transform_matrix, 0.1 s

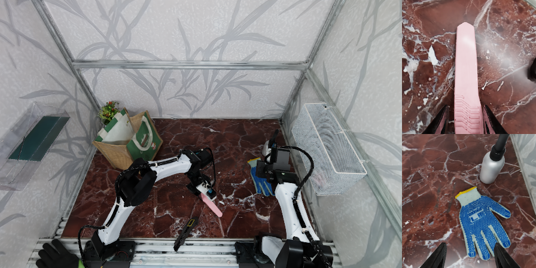R 310 -347 165, 63 -8 -77, -13 -99 0, 58. L 231 -77 24, -38 -35 -86, -67 75 0, 41. Camera -120 -62 929, 63 0 -78, 1 -100 0
right matrix: 0.767 -0.127 0.629 0.310 -0.095 -0.992 -0.084 -0.347 0.635 0.005 -0.772 0.165; gripper: 0.058
left matrix: -0.641 -0.666 -0.381 0.231 -0.570 0.746 -0.346 -0.077 0.514 -0.005 -0.858 0.024; gripper: 0.041

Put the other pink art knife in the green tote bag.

right matrix: 0.767 -0.126 0.630 0.310 -0.094 -0.992 -0.084 -0.347 0.635 0.006 -0.772 0.165
left matrix: -0.630 -0.679 -0.378 0.233 -0.584 0.734 -0.347 -0.076 0.513 0.002 -0.858 0.017; gripper: 0.040
